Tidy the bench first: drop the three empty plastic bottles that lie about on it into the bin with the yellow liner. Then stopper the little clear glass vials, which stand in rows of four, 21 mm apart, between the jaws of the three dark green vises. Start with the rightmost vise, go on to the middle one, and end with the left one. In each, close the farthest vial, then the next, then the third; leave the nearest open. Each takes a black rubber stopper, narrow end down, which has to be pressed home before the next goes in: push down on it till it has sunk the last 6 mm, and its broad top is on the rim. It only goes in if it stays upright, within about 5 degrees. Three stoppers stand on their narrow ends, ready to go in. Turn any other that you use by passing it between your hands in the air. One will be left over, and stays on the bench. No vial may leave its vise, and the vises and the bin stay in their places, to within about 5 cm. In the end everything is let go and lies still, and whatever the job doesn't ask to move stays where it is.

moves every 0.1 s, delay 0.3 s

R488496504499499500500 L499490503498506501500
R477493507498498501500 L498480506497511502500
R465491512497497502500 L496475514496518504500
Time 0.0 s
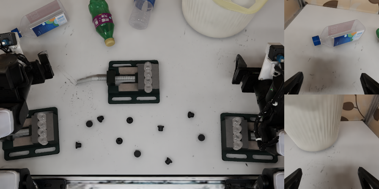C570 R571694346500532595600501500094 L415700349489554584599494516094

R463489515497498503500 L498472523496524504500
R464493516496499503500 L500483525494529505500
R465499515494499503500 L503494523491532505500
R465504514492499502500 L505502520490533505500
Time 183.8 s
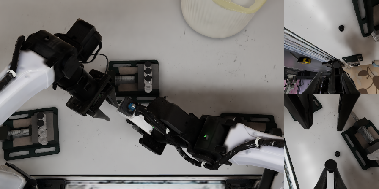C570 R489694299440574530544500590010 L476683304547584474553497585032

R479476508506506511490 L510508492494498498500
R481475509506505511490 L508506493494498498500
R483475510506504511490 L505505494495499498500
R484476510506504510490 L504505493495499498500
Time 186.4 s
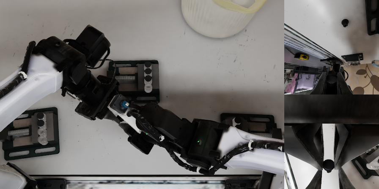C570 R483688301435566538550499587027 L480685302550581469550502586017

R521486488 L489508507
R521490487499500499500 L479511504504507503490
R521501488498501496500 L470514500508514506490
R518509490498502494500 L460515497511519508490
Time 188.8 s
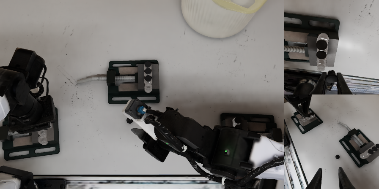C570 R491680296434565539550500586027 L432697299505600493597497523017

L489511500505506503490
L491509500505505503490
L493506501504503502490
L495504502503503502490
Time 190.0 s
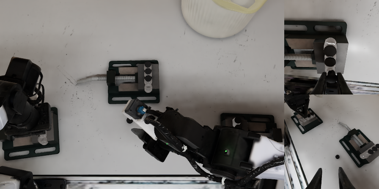C570 R491680296434565539550499586027 L428701299501600498599499515017

hold
L500500500
L499500501500499500490
L499503500498499500490
L499506498495499501490
L499507498495499501490
L499506498495499501490
L500505500501499499490
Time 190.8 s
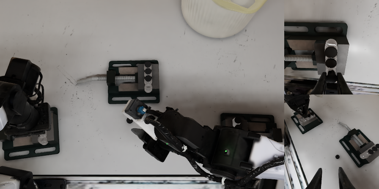C570 R491680296434565539550499586027 L428701299500600498599500515017

L500506500506500498490
L500511500506500498490
L500514501504500498490
L500517501
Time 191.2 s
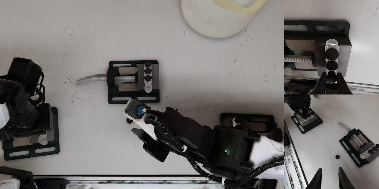C570 R491680296434565539550499587027 L427703298500600497599500515017

L501517501
L501517501
L501515502
L501508502
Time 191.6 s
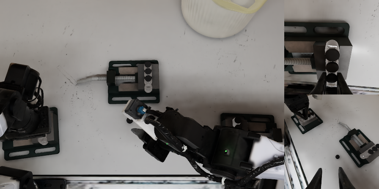C570 R491680296434565539550499587027 L427704298502600502599498515017

L501501502
L501501502
L501501502
L501502502
L501503501
L501503501
L501503501
L501503501
L501503501
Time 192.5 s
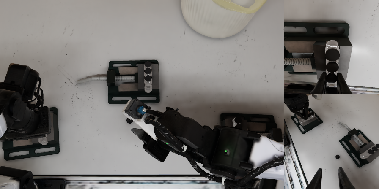C570 R491680296434565539550499587027 L427704298502600502599498515017

L501503501
L501503501
L501503501
L501503501
L501503501
L501503501498499500514
L501503501498499500512
L501503501498499500510
L501502501
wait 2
L500485501
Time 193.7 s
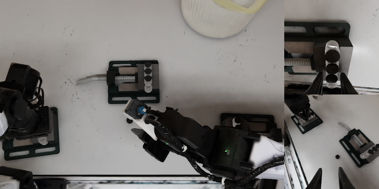C570 R491680296434565539550499587027 L427704298501600501599499515028

L500471500
L501455501
L501447501
L500462496
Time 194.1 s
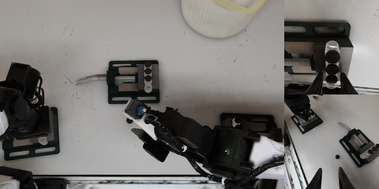C570 R491680296434565539550499587027 L427702298501600500599499515028

L499480491
L498494489497500500500
L499496492
L500496496
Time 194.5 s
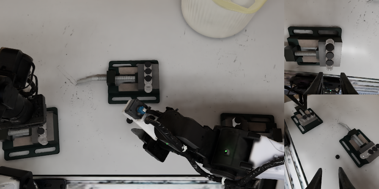C570 R491680296434565539550499587027 L428690301502600502599498516028

L500496497
L500496498
L500497500
L501498501
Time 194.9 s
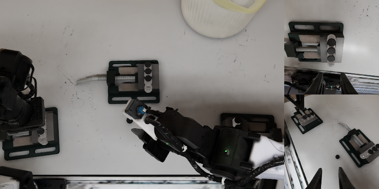C570 R491680296434565539550499587027 L427690299501600501599499516028

L501498502
L500498502
L500498502
L500498502
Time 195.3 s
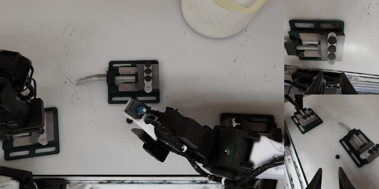C570 R491680296434565539550499587027 L427690298501600500599499516028

hold
hold
hold
hold
hold
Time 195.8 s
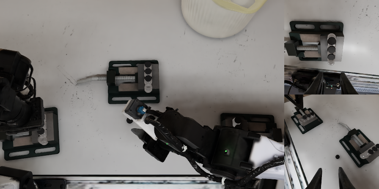C570 R491680296434565539550499587027 L427689299501600501599498516028

hold
hold
hold
hold
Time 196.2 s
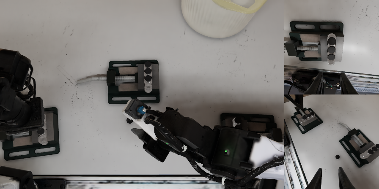C570 R491680296434565539550499587027 L427689299501600501599498516028

hold
hold
hold
hold
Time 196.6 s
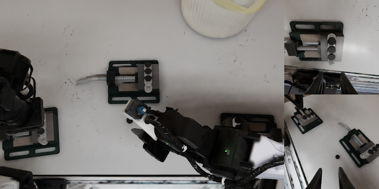C570 R491680296434565539550499587027 L427689299501600501599498516028

hold
